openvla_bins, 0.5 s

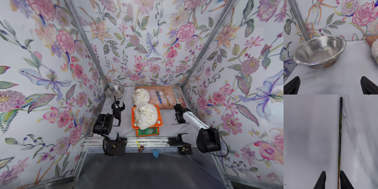R 409 275 843, 37 52 77, 11 79 -60, 23. L -265 96 904, -17 -71 69, 97 1 24, 93. Camera 893, 0 -63 -78

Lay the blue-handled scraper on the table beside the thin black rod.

86 58 160 121 58 53 142 128 128 128 128 128 128 255
